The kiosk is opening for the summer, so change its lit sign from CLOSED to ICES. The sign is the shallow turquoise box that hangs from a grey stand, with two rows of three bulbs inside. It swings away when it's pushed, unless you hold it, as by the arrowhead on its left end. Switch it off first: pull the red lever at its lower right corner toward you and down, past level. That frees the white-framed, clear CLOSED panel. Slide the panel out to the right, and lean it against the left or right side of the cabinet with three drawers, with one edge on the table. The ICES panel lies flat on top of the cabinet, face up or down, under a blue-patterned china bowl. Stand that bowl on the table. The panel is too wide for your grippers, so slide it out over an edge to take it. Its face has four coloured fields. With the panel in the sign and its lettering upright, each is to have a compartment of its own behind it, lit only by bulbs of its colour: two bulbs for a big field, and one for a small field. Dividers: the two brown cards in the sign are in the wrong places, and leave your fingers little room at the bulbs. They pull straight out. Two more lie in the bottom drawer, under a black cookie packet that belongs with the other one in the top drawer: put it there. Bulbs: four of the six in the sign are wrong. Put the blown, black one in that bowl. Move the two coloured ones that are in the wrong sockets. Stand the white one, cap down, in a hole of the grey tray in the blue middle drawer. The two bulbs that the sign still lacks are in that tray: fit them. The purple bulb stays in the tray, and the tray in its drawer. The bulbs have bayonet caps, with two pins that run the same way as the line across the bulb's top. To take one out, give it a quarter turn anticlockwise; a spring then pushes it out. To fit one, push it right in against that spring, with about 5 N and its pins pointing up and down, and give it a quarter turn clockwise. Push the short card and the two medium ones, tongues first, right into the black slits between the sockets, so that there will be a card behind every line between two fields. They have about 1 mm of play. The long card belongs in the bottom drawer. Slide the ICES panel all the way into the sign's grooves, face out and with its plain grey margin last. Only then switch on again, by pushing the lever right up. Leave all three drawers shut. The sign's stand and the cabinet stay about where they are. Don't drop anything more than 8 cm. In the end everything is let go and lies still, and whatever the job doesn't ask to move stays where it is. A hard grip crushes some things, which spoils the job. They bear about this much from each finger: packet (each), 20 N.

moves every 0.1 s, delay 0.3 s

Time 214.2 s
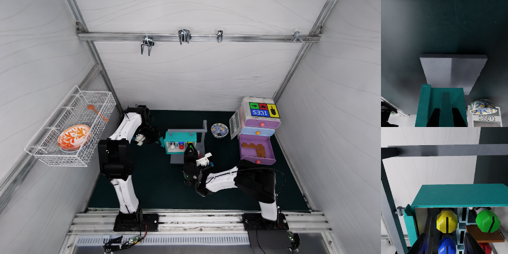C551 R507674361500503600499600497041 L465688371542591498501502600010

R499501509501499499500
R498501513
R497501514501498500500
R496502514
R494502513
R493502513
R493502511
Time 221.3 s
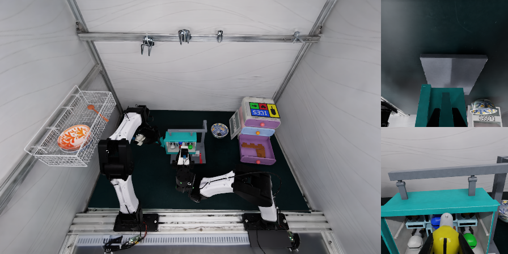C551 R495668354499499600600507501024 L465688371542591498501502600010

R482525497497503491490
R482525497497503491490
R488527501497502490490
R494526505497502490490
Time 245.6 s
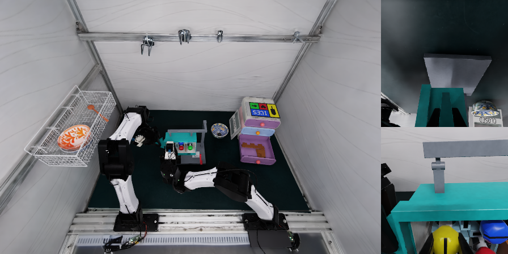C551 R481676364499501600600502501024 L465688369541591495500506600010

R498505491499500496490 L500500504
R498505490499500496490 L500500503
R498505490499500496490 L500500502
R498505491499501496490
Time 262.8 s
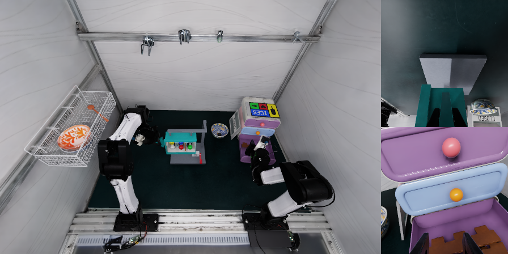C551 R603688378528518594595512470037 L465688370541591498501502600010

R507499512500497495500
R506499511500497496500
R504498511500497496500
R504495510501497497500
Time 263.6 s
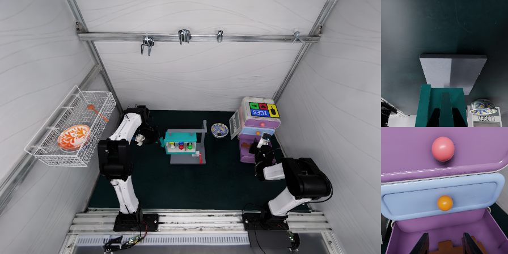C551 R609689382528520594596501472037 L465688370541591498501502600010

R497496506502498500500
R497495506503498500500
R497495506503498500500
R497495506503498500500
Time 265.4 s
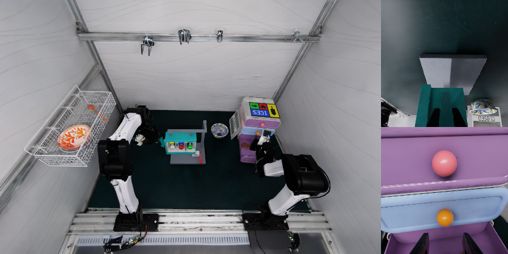C551 R610687388526517595597500474037 L465688370541591498501502600010

R502508509
R501508506
R501507506
R501508507
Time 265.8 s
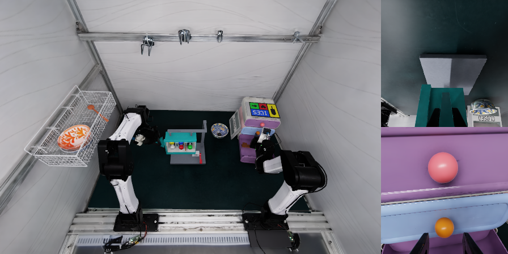C551 R611688391526518595597500474037 L465688370541591498501502600010

R501508508
R501508506
R500508502
R500508500
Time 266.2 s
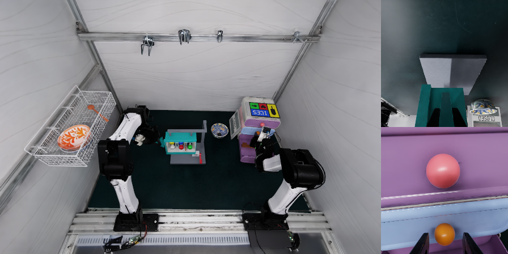C551 R612689394526517595597500474037 L465688370541591498501502600010

R500509499
R500509499
R500509499
R500507499
R499504500
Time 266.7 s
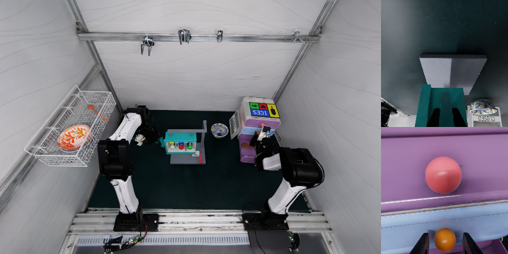C551 R612689395526517595597500474037 L465688370541591498501502600010

R500502499
R500502499
R500502500
R500502500
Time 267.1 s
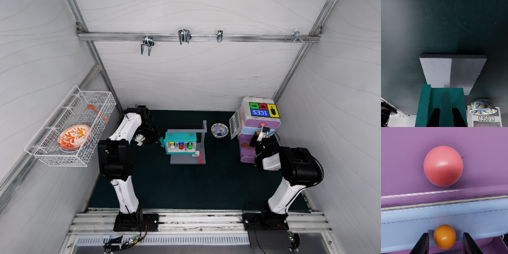C551 R612690395525519595597500474037 L465688370541591498501502600010

R500502499
R500502499
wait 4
R500503502500500500495
R501504505500500500495
R501503505500500500491
R501496505502500500491
R500491504503500499491
R500491504503500499491
R501491504503500499491
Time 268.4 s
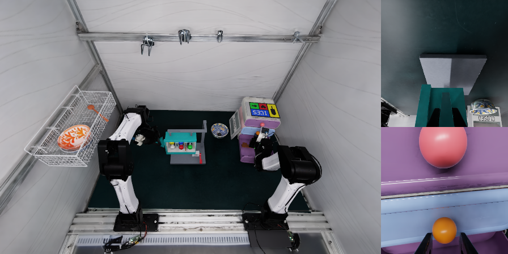C551 R612693395525521594597499474028 L465688370541591498501502600010

R501491504503500499491
R501492504503500499495
R501492503503501499495
R501489499503501499495
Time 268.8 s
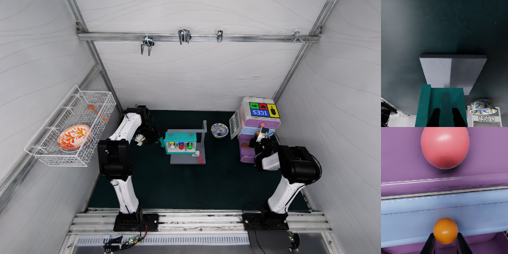C551 R612693395525521595597499475023 L465688370541591498501502600010

R500485496503500500506
R499483490
R499482485502500500500
R498480479501500500500
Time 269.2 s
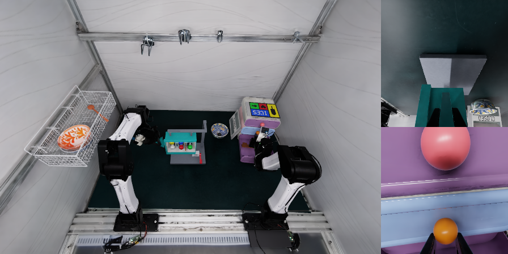C551 R612693395525521595597499475023 L465688370541591498501502600010

R498478477502500501500
R498475475502500501500
R498473475503501501500
R498471475503501501500
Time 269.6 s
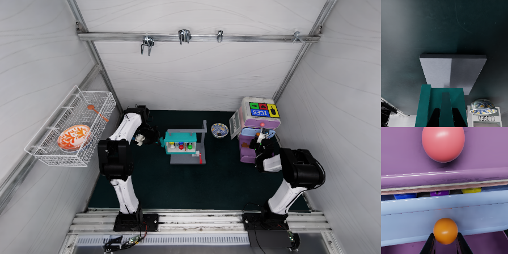C551 R611693390524527593597499475023 L465688370541591498501502600010

R498469475504501502500
R498468475505501502500
R498466475505501502500
R498467476505501502500
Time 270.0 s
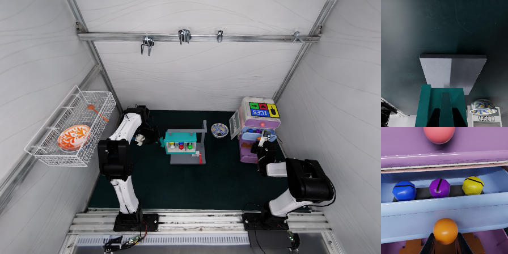C551 R611693383523534591597498476023 L465688370541591498501502600010

R498468477505501502500
R497472477504501503500
R497475477503501503500
R497480477501501504500
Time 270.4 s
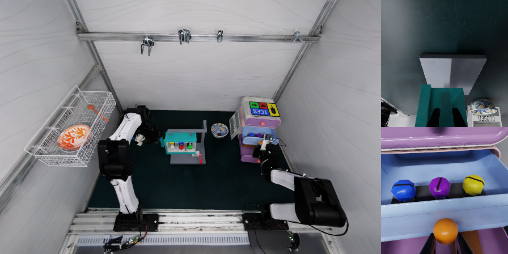C551 R610691373523541588597497476023 L465688370541591498501502600010

R497485477500502504500
R497490478499502504500
R497493479498502504500
R498495480498502504500
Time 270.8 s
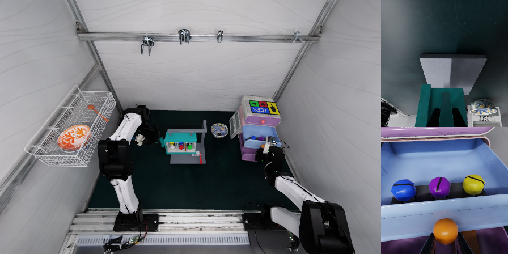C551 R609688365522546586597497476023 L465688370541591498501502600010

R498495483498502504500
R499492489501502503500
R499491493502501502500
R499489496503501502500
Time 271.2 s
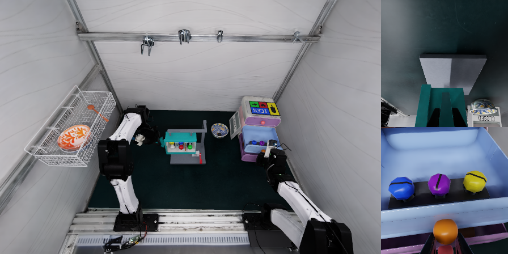C551 R608690358521554582597498476023 L465688370541591498501502600010

R499487498504501502500
R499484501506501501500
R499486502505501501500
R499489502504501501500
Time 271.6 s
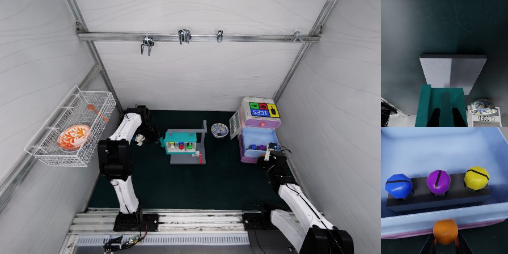C551 R607693353521560577597498476023 L465688370541591498501502600010

R500490502504501501500
R500490502504501501500
R500490502504501501500
R499490502504501501500
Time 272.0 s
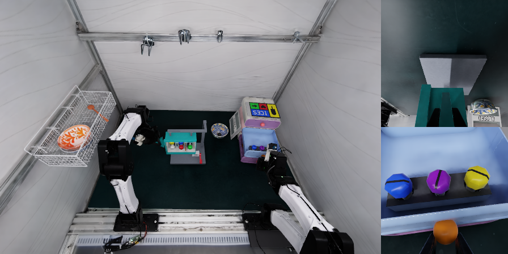C551 R607693353521561577597498476023 L465688370541591498501502600010

R499490502504501501500
R500490502504501501500
R500490502504501501500
R500490502504501501500
R501491504504501501500
R501491505504501500500
R501492505503501500500
R501492505503501500500
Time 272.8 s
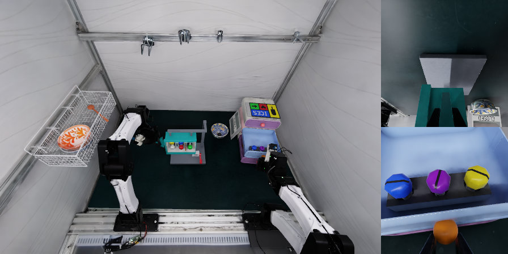C551 R607693352520561577597499475023 L465688370541591498501502600010

R501492505503500500500
R501493504503500500500
R501493504503500500500
R500494504503500500500
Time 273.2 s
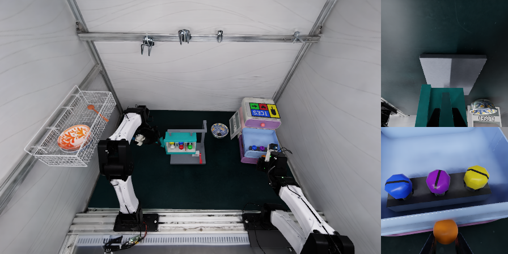C551 R607693352520561577597499475023 L465688370541591498501502600010

R500494504503500500500
R500494504
R500495503
R500495503
R500496503
R501497503
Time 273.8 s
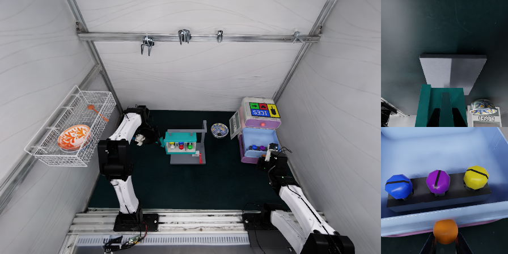C551 R607692352520561577597499475022 L465688370541591498501502600010

R500497502
R500498502
hold
hold
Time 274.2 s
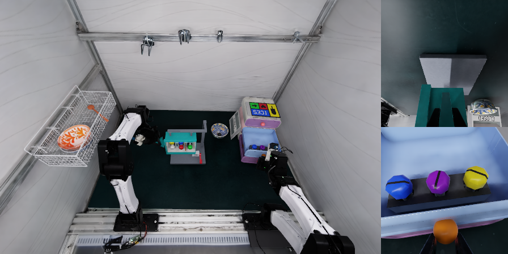C551 R607691353520560578597500475022 L465688370541591498501502600010

hold
hold
hold
R500504498
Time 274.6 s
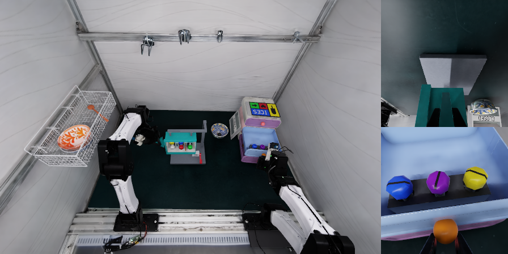C551 R607691353521559578597500475022 L465688370541591498501502600010

R500507497
R500507497499500499518
R500508497499500499518
R500514493496500500512
R498530486488499500500
R498545480482499501500
R498551478479499501500
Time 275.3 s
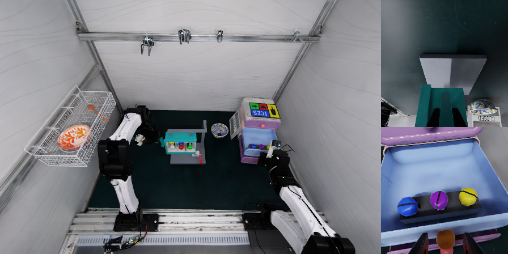C551 R608683357522548585597502474039 L465688370541591498501502600010

R497542474479499501500
R495531470480499501500
R493514469480499501500
R491498471481499501500
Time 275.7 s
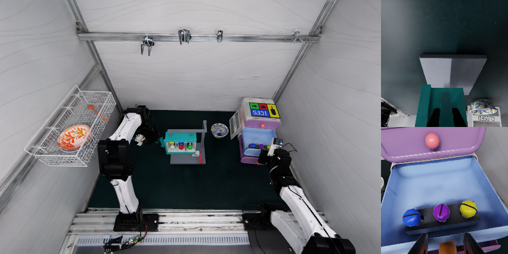C551 R608681358522545586597503474040 L465688370541591498501502600010

R488490478475500501500
R486494480467501501500
R484500481460502502500
R486509477455503501500
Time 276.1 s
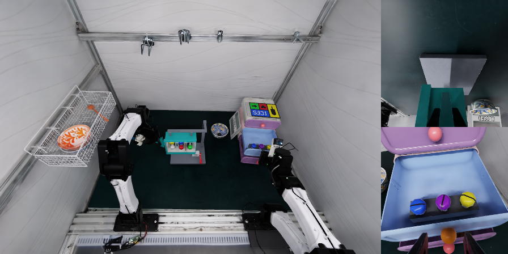C551 R605674355520550584597502476040 L465688370541591498501502600010

R488511472454503500500
R489508467455503500500
R491507467458502500500
R493511467459502500500
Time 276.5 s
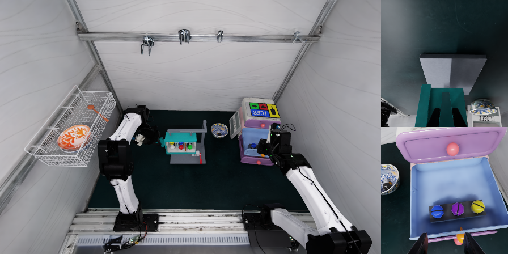C551 R599665359518567572597500476040 L465688370541591498501502600010

R495518469459500500500
R495521472460498501500
R497531479462495503500
R501538484464494504500
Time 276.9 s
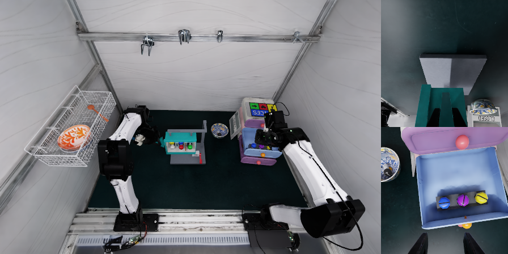C551 R596660362517583553597496475040 L465688370541591498501502600010

R505544487468493505500
R506543487473492505500
R504537486478492505500
R502529485481492505500
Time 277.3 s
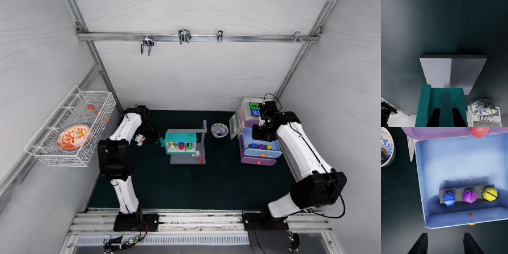C551 R595667368512594531598494479040 L465688370541591498501502600010

R501526486483493505500
R501524485484494504500
R500520485485495504500
R500517483486496503500
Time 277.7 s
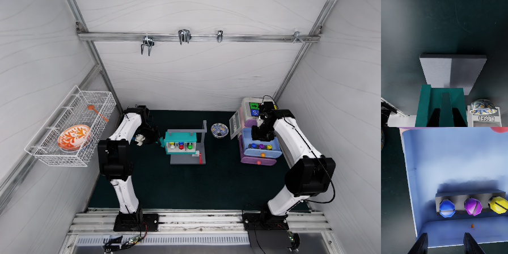C551 R597676371508597523599496484040 L465688370541591498501502600010

R500516482486496503500
R500516481486497503500
R500516481485497503500
R500516481485497503500
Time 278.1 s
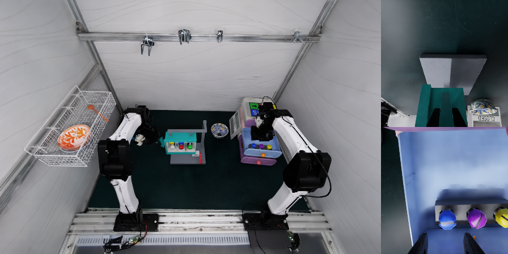C551 R598679373506597522599497487040 L465688370541591498501502600010

R499514479486497503500
R499512477486498502500
R498510475486498502500
R498510474486498502500
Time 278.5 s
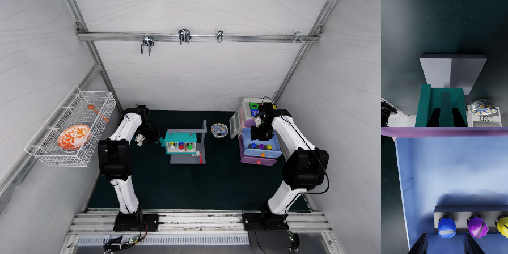C551 R598681375504598521599498488040 L465688370541591498501502600010

R498510474486498502500
R498510474486498502500
R499510474486499502500
R499508475487499501500
